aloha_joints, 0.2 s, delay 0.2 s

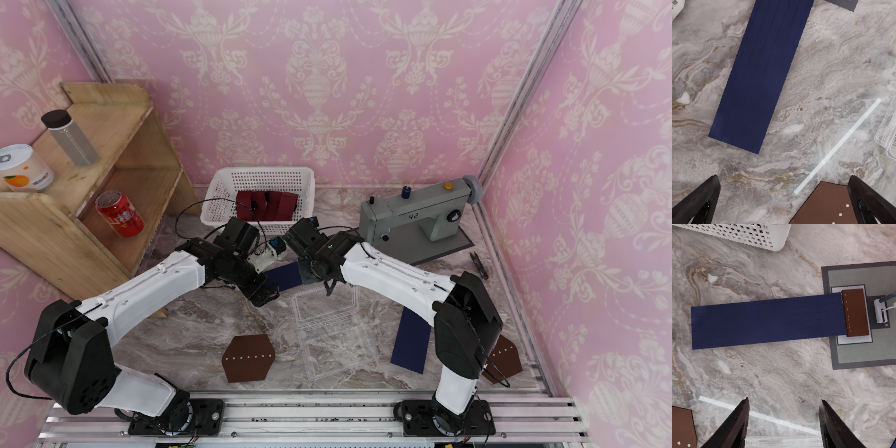R joints 51 101 84 -48 17 31, 304 -11 168, 49 13 -86, 27 -96 1, 53. L joints -28 85 61 -44 9 19, 281 131 131, 26 -31 -91, -75 -66 1, 94. Camera -128 -55 867, 63 0 -77, 0 -100 0
[-0.483, 1.487, 1.061, -0.772, 0.154, 0.338, 1.00, 0.887, 1.755, 1.470, -0.837, 0.297, 0.543, 0.55]

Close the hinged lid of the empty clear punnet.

[-0.483, 1.487, 1.061, -0.772, 0.154, 0.338, 1.00, 0.947, 1.654, 1.348, -0.837, 0.316, 0.594, 0.55]
